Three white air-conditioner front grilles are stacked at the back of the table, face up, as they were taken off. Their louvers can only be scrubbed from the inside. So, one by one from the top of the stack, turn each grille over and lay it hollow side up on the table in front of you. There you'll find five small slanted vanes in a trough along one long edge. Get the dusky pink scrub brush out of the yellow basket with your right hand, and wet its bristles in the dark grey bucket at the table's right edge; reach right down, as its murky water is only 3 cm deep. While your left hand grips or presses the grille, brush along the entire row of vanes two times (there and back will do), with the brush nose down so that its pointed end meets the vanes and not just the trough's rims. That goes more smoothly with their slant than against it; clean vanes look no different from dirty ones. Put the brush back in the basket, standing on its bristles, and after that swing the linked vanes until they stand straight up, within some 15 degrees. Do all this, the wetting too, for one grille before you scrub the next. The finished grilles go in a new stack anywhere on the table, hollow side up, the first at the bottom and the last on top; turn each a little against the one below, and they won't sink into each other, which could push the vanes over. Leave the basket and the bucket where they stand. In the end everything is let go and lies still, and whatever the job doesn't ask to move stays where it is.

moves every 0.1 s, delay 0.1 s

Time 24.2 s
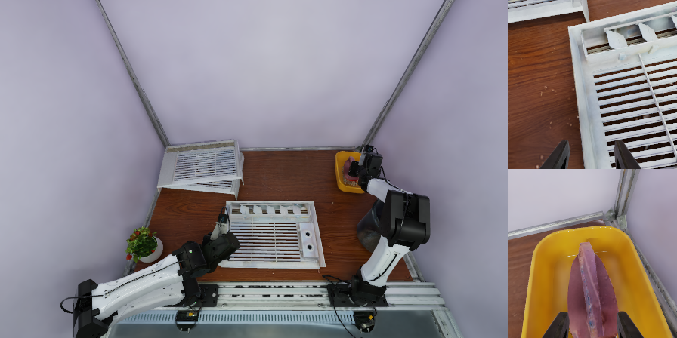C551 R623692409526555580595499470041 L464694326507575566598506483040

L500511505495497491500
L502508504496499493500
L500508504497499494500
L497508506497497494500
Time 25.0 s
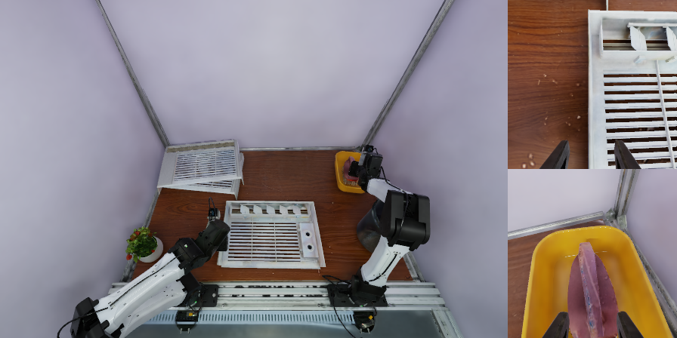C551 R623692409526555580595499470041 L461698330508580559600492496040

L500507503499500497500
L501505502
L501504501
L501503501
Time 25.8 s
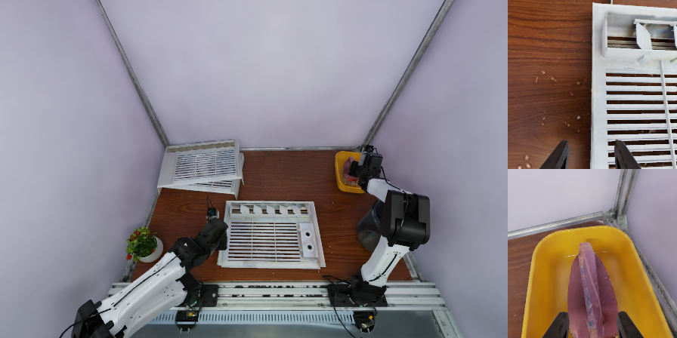C551 R623692409526555580595499470041 L461700330510581557599491497040

L500499502
L501499501
hold
hold
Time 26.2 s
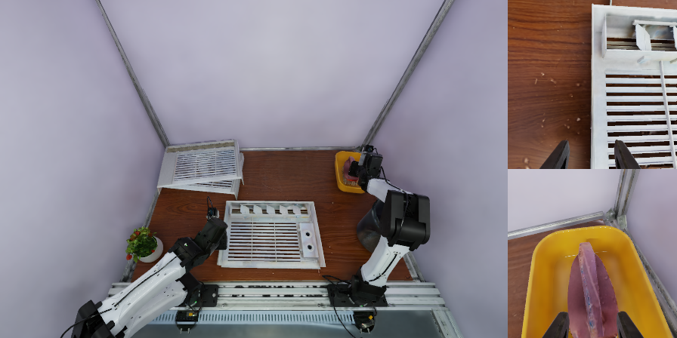C551 R623692409526555580595499470041 L461700330510581558599490496040

hold
R502514506 L501510506
R504527511499500501500 L502519513
R504528511 L502518513
R505528511498500501500 L504517514
R505518512500500500500 L506511516502501498500
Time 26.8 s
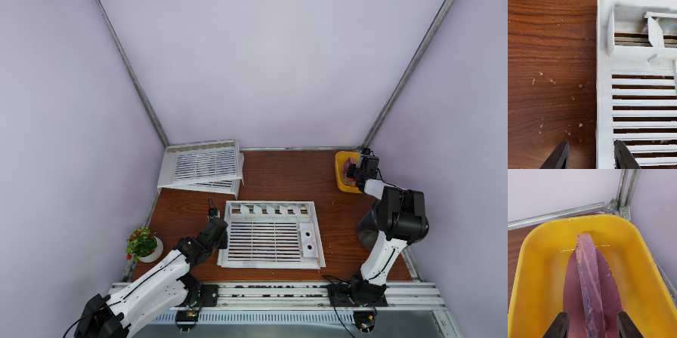C551 R623702411525558577595499470041 L460707333508583556600492497040

R506514514501500500500 L505510516503500498500
R506513512 L505509514502500498500
R504509507 L505508512
R504503504 L504507511
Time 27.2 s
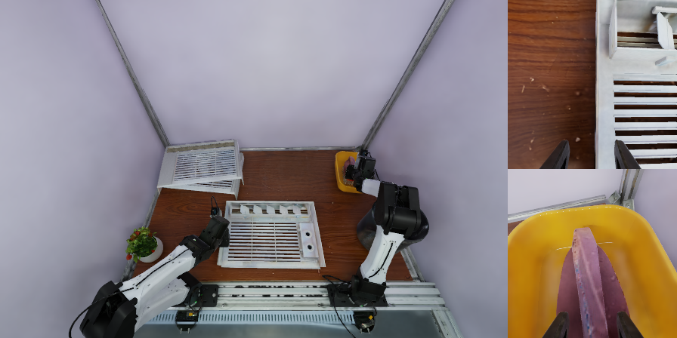C551 R624707415525558577595499470041 L461711336509582556600492497040

R503499503 L503507510
R503498502 L503507509
R503500502 L503506508
R502500501 L503506508
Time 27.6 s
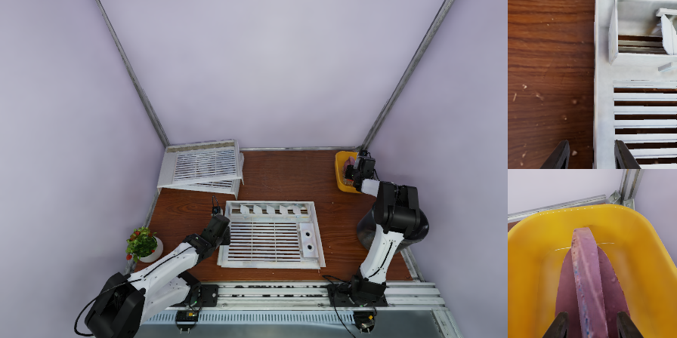C551 R625706415525558578595499470041 L462713339509582557600491497040

R502500501 L502506507
L501504505
L501502503
L501501502
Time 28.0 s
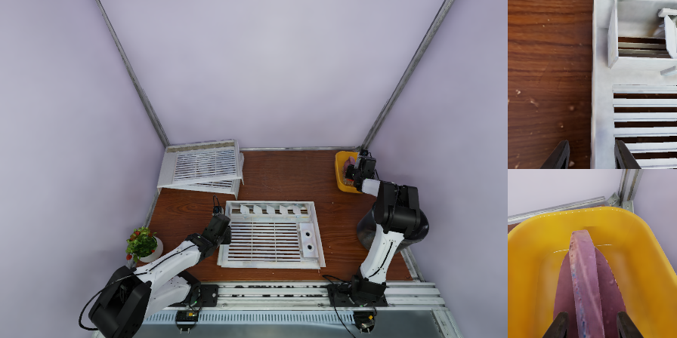C551 R625706415525557578595499470041 L462714340510582557599490497040

hold
L499502501
L499502500
L499502500
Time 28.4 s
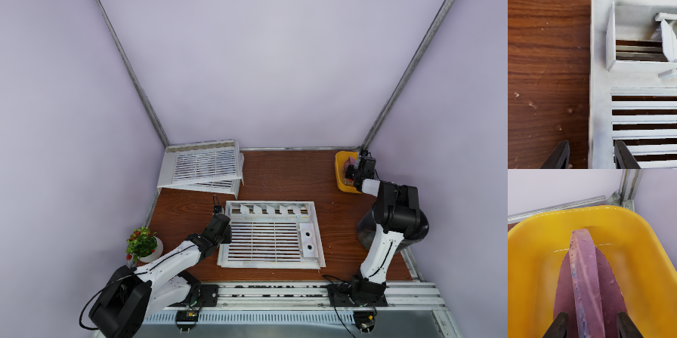C551 R625706415525557578595499470041 L462714340510581557599490497040

hold
hold
hold
hold
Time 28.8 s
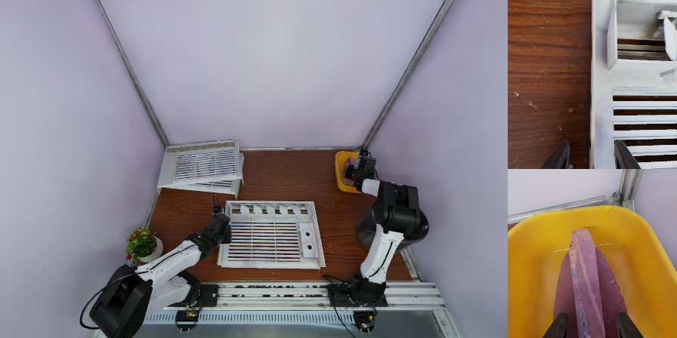C551 R625706415525557578595499470041 L462715340510582557599490497040

R500500500500500500460 L500500500500500500460
R500500500500500500460 L500500500500500500460
R501501500500500500482 L500500500500500500483
R501501499500500500483 L499500499500500501495
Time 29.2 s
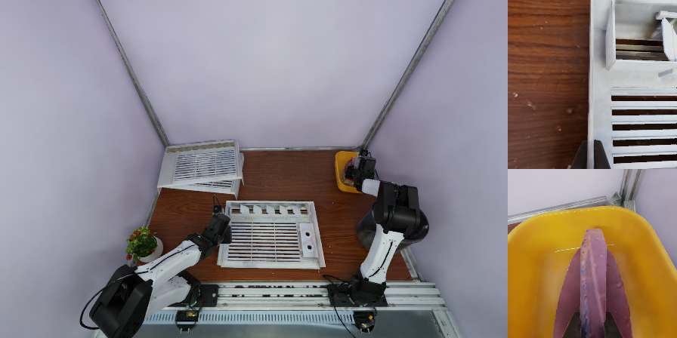C551 R625706415525557578595500470018 L463715340510581557599490497006

R501501499500500500483 L499500500500500501495
L499500500500500500495
R501487499
R500472499
R499458498
R499445497
